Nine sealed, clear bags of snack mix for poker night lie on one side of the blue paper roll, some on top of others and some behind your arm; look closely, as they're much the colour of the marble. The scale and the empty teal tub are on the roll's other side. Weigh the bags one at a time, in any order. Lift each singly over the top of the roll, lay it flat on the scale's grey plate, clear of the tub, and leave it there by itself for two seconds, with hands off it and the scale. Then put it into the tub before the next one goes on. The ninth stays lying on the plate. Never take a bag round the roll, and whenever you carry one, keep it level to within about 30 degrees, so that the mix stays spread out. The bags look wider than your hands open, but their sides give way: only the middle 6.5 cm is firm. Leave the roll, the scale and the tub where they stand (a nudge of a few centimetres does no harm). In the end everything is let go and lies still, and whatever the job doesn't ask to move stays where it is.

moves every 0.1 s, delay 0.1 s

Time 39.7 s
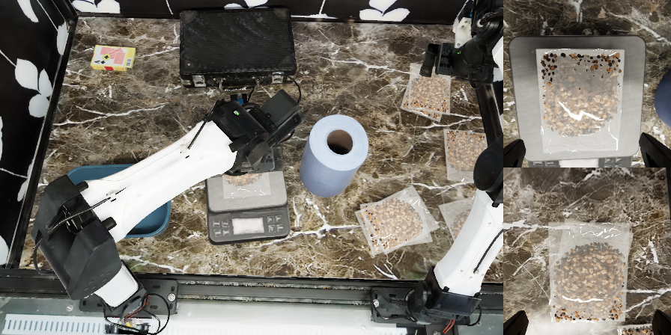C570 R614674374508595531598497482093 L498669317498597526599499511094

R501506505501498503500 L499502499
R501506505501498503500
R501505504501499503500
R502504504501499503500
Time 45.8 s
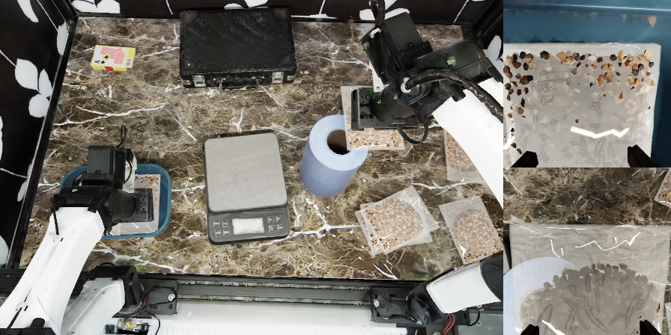C570 R555646329503596530600497502059 L437694299499597522600500505060

R432494465503502500490 L502509504503502499490
R428495481502503500490 L502504504503501499490
R423498492502503500490 L502501505
R418503502504503504490 L502500505503501499514
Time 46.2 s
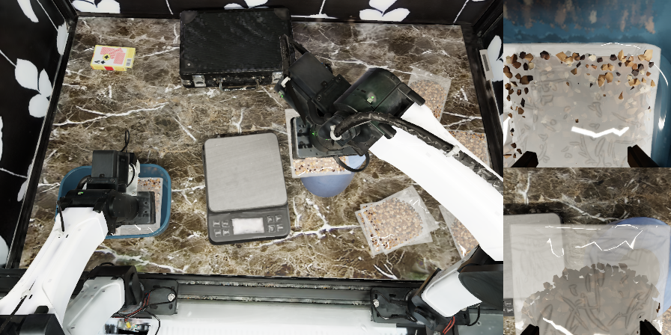C570 R527646318500595530600497508059 L438697298499597522600500503060

R414506507506502507490 L502500504503501499512
R427524508507501508490 L502490504502501499509
R440541509507500508490 L502479503
R468558507505500505490 L502452503
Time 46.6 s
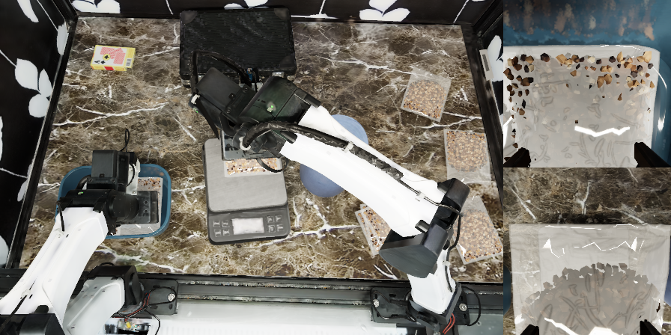C570 R499654320494594533599503510059 L438697299499597523600500503071

R481564509505500505490 L502428504503500499500
R491558508505500503490 L502419501
R495541506505499503490 L503426491
R494521507505499504490 L503450483494500499500
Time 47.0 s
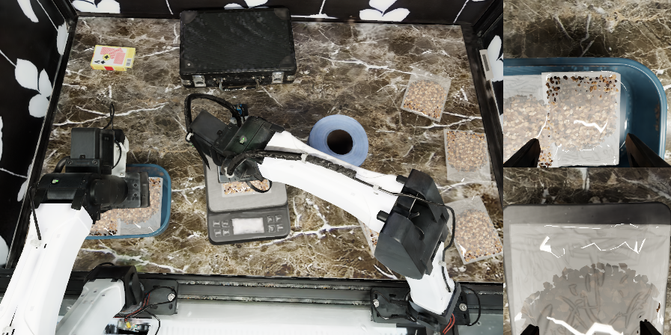C570 R498680318499595530599498510059 L437675304499595531600500503071

R497514505504499502490 L503468482493500499500
R500507504503499501490 L503484483493500499500
R502504502502499499490 L503490488494500499500
R502501502 L503493493497500499500
